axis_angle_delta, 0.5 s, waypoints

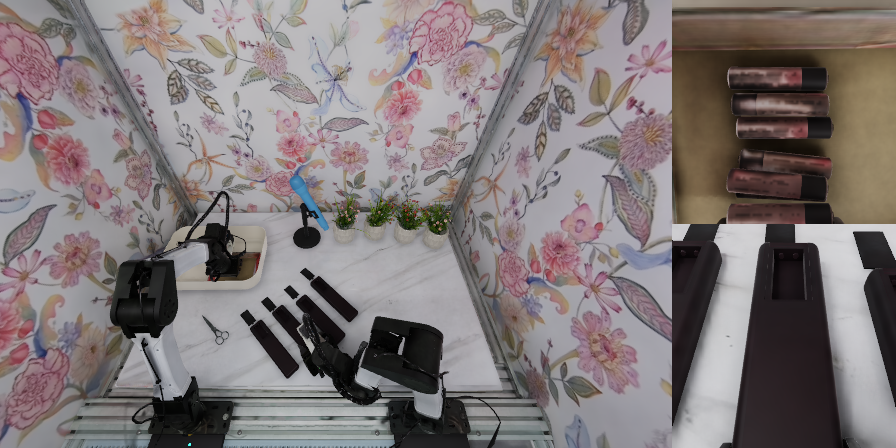R 189 22 17, 62 61 -49, 70 -71 0, 47. L 430 314 35, 30 2 -96, 3 -100 -1, 44. Camera -112 -68 870, 68 0 -73, 0 -100 0

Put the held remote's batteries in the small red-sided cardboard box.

right position: 0.0 -0.1 2.8; rotation: -0.77 -0.63 -0.09 0.3; gripper: 6.0
left position: -0.2 0.0 3.9; rotation: -0.71 -0.32 0.62 0.2; gripper: 6.0
